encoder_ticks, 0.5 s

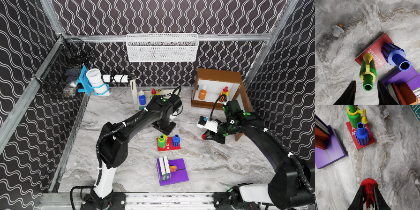R joints 8 79 62 -58 -29 -60, 265 -184 155, 16 52 -84, 95 -30 -1, 16. L joints -44 117 107 -74 -1 -7, 303 23 134, 8 -5 -100, -59 -81 -1, 36. Camera -122 51 888, 62 1 -78, 0 -100 -1
2142,2942,2754,1389,1718,1370,16,1551,3375,3263,1203,2040,1971,36

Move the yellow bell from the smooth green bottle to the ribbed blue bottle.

2142,2942,2754,1389,1718,1370,0,1550,3366,3266,1213,2039,1965,35
